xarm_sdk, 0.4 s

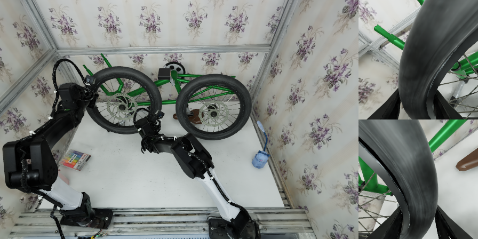R 484 116 108, 94 16 -29, -5 -79 -61, 57. L 488 392 291, 95 17 -28, 2 -89 -45, 56. Camera -156 -99 840, 67 5 -74, 8 -100 0
right.set_servo_cartesian([484.2, 115.9, 107.8, -115.7, -47.2, -60.7])
right.set_gripper_position(511)
left.set_servo_cartesian([487.6, 392.2, 290.6, -121.6, -57.7, -52.5])
left.set_gripper_position(505)

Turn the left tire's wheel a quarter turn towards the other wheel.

right.set_servo_cartesian([487.4, 118.5, 76.4, -118.7, -46.3, -59.3])
right.set_gripper_position(146)
left.set_servo_cartesian([501.5, 394.0, 257.6, -124.7, -56.7, -50.8])
left.set_gripper_position(137)
